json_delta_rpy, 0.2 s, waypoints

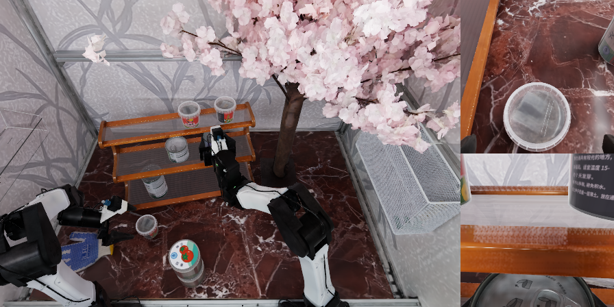R 500 -2 223, 97 25 -1, 25 -97 -1, 75. L 252 266 96, 13 -83 -55, -99 -16 0, 93. Camera -112 -58 887, 63 0 -77, -1 -100 0

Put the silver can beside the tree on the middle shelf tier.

{"right": {"position": {"x": 0.2, "y": 0.3, "z": 0.4}, "rotation": {"roll": -0.1, "pitch": -0.1, "yaw": 0.0}, "grip": 0.96}, "left": {"position": {"x": 0.0, "y": -0.2, "z": 0.0}}}
